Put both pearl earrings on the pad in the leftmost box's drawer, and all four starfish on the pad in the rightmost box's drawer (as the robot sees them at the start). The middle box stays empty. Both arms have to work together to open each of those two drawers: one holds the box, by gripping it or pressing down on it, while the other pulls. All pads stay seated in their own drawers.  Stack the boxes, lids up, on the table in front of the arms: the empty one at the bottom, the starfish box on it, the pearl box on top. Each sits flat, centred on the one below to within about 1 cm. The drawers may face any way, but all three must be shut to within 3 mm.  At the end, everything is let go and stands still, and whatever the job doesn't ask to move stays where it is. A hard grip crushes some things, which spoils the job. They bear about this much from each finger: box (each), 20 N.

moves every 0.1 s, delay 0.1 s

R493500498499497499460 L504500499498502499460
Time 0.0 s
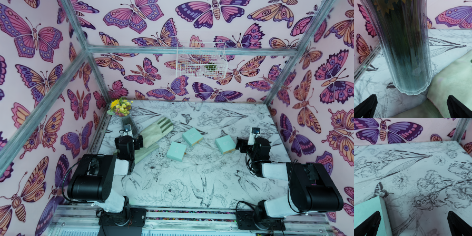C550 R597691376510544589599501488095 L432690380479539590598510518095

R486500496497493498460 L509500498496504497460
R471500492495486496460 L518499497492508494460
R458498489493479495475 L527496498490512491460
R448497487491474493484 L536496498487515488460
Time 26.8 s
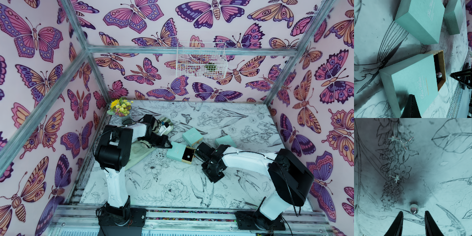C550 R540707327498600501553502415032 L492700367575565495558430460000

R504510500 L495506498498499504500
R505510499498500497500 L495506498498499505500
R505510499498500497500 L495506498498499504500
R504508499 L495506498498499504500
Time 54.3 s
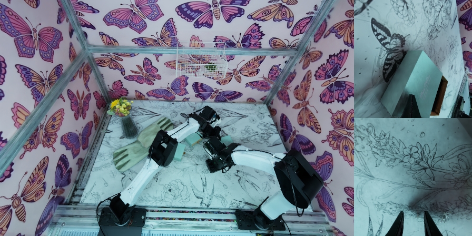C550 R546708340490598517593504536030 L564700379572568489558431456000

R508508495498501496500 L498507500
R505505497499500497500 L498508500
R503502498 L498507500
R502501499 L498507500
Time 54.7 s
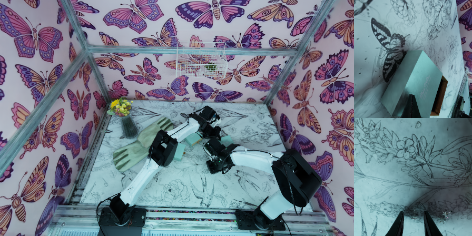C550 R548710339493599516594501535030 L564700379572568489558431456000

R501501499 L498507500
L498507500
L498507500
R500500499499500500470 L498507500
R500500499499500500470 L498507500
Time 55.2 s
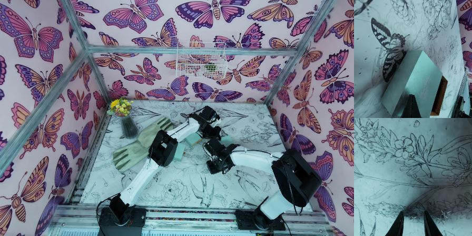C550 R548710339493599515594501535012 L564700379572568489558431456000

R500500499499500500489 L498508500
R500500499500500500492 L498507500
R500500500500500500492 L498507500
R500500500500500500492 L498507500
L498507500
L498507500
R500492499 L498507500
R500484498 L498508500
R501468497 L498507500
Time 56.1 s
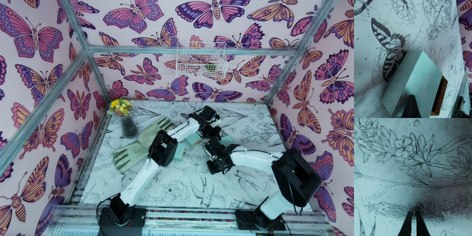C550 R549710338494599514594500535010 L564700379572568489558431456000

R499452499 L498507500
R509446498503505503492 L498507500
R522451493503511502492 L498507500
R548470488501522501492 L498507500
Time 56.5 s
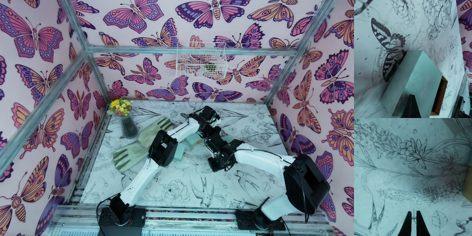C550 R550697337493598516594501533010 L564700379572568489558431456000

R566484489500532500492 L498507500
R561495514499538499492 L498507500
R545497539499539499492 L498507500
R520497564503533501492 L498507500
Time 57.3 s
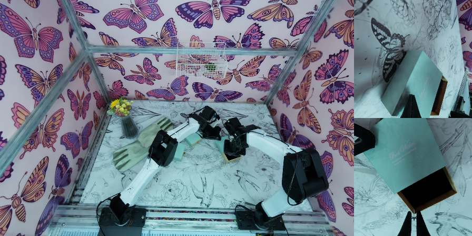C550 R571697356503599515597501476010 L564700379572568489558431456000

R502514512504504500492 L498507500
R502514506503503500492 L498507500
R504515502501502499492 L498507500
R503509503 L498507500
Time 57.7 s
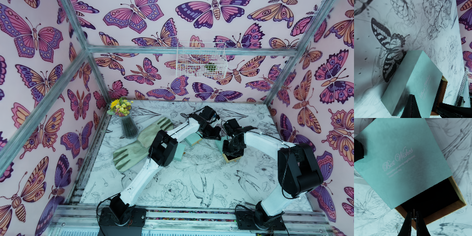C550 R571702356503599514596500474010 L564700379572568489558431456000

R502504505 L498507500
R502500506503502500492 L498507500
R502499505503502500492 L498507500
R503499504 L498507500
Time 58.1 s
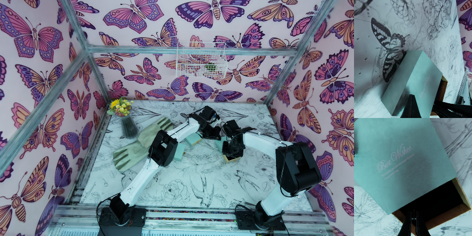C550 R571704357504599514596500473010 L564700379572568489558431456000

R503499503 L498507500
R502498503 L498508500
R501498502 L498507500
R500498501 L498507500
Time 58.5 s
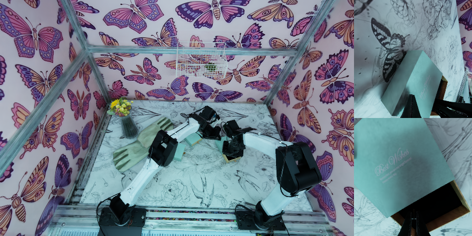C550 R572704357504599515596500472010 L564700379572568489558431456000

L498507500
L498507500
L498507500
L498507500
R500499500500500500514 L498507500
R500498500500500500510 L498507500
R500499500500500500507 L498508500
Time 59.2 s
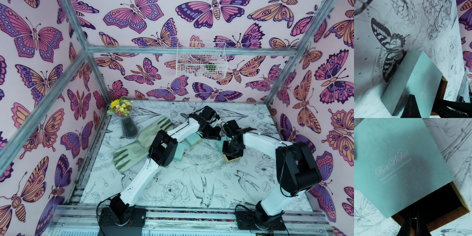C550 R572704357504599516596500472020 L564700379572568489558431456000

L498508500
L498507500
L498507500
L498507500
R500490500 L498507500
R500481499 L498507500
R492470491499503501512 L498507500
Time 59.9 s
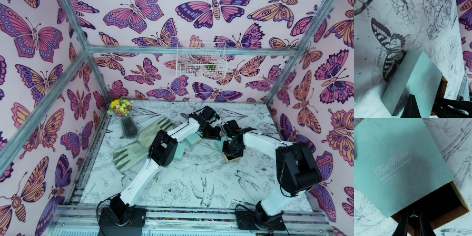C550 R572703357504599515596500472019 L564700379572568489558431456000

R485462484497507502512 L498508500
R471472465491514504506 L498508500
R460486447486520506500 L498507500
R461510451486520507500 L498508500
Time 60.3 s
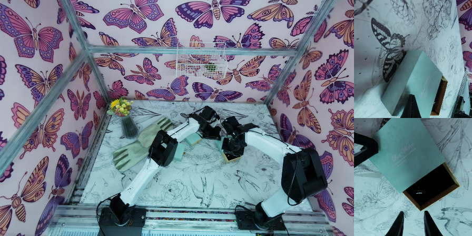C550 R565693351503599513593502463030 L564700379572568489558431456000

R466526463489519508500 L498508500
R481534477492515505500 L498507500
R490536487494510503500 L498507500
R492533495496505502500 L498507500
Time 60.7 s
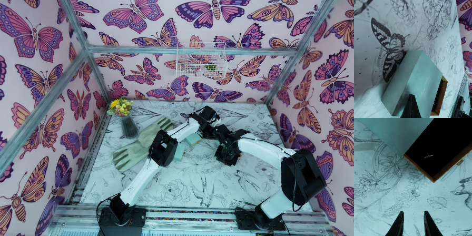C550 R558700342500600504586502449030 L564700379572568489558431456000

R493530497497502502500 L498507500
R494526496497500501500 L498507500
R496524493496499500500 L498507500
R496519493496499500500 L498507500
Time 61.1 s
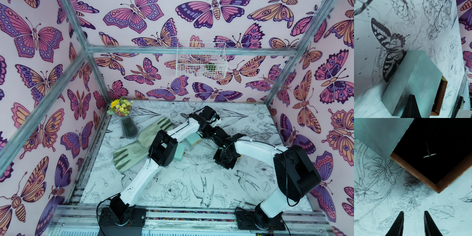C550 R558706341500600503585502447030 L564700379572568489558431456000

R497514494496499500500 L498507500
R496510495497499501500 L498507500
R496508495497499501500 L498507500
R496508494496499500500 L498508500
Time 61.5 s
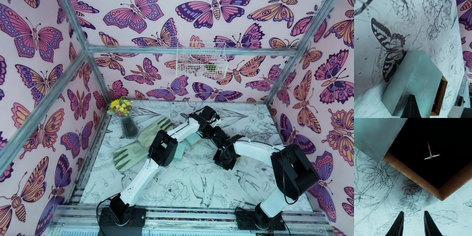C550 R558708341499600503585502447030 L564700379572568489558431456000

R497508493496499500500 L498507500
R497507494497499500500 L498507500
R498504496 L498507500
R499502498 L498507500
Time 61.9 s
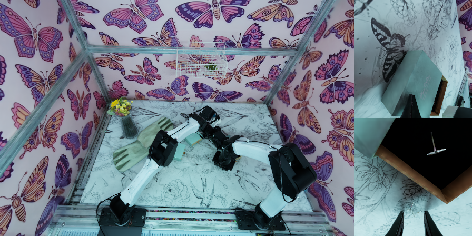C550 R557710340499600501585501447030 L564700379572568489558431456000

L498507500
L498507500
L498508500
L498507500
L498507500
R500500500500500500470 L498507500
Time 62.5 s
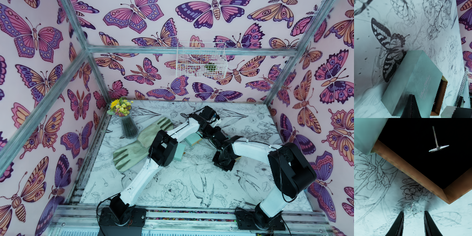C550 R557710340499600500585501447030 L564700379572568489558431456000

R500500500500500500470 L498507500
R500500500500500500489 L498507500
L498507500
L498508500
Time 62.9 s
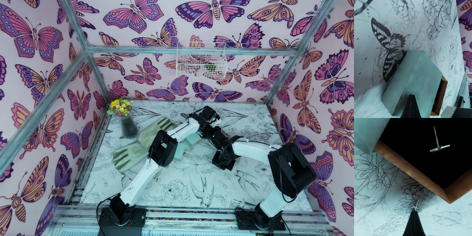C550 R557710340499600500585501447002 L564700379572568489558431456000

L498507500
L498507500
L498507500
R500493500 L498507500
R501486499 L498508500
R501471499 L498507500
R500456501 L498507500
R505448509502503501500 L498507500
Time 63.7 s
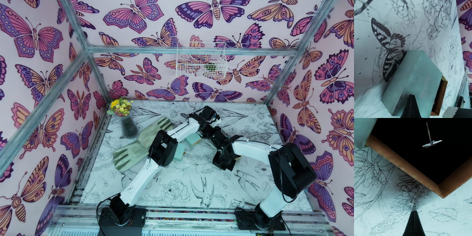C550 R558706339500600498585499447002 L564700379572568489558431456000

R512447514502506501500 L498507500
R530464523500513500500 L498507500
R545479533499519499500 L498507500
R548491541500521500500 L498507500
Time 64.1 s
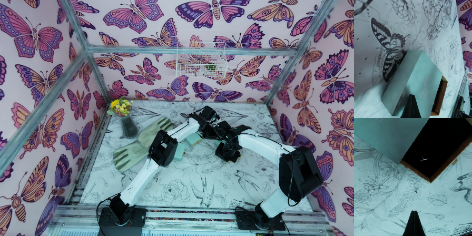C550 R564694347498600502578502437002 L564700379572568489558431456000

R542499544502519500500 L498507500
R526509530501511500500 L498507500
R514515517501505500500 L498507500
R506516508 L498507500
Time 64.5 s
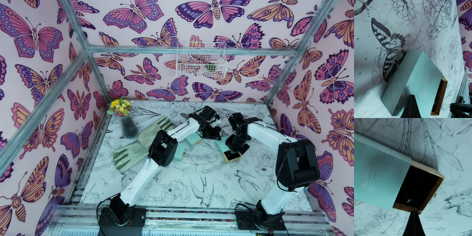C550 R575697357499600500566501424001 L564700379572568489558431456000

R503516505 L498507500
R503515501 L498507500
R503514500500500500500 L498507500
R503508501 L498507500
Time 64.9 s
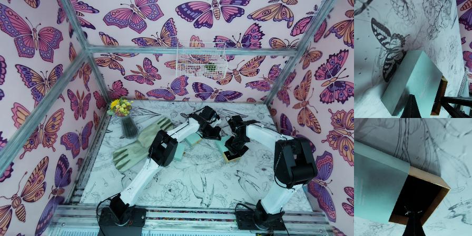C550 R575703356499600500565500424001 L564700379572568489558431456000

R502504503 L498507500
R502500503 L498507500
R502500502 L498507500
R503500502 L498507500
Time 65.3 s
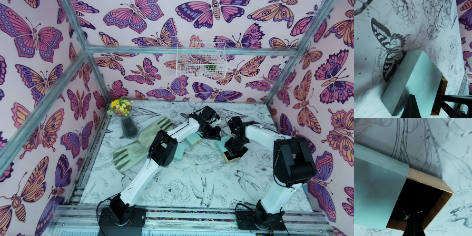C550 R575704356499600500565501424001 L564700379572568489558431456000

R503500502 L498507500
R503499501 L498508500
R502499501 L498507500
L498507500
L498507500
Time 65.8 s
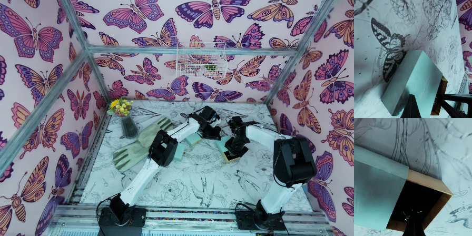C550 R576704356499600500565501424001 L564700379572568489558431456000

L498507500
R500500501500500500516 L498507500
R500500500500500500516 L498507500
R500500500500500500512 L498507500
